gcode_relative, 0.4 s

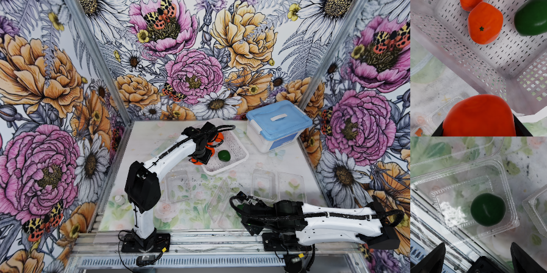R 78 -135 119, 35 20 -92, 67 -74 9, 75. L 341 80 161, 29 1 -96, -42 -90 -14, 62. Camera -133 58 886, 64 -1 -77, -1 -100 1

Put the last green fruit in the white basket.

T1 G91 G1 X-0.3 Y0.3 Z0.5 A-0.3 B-0.3 C0.6 S75.0
T2 G91 G1 X31.5 Y-31.4 Z0.4 A-3.1 B-0.4 C-14.5 S30.5
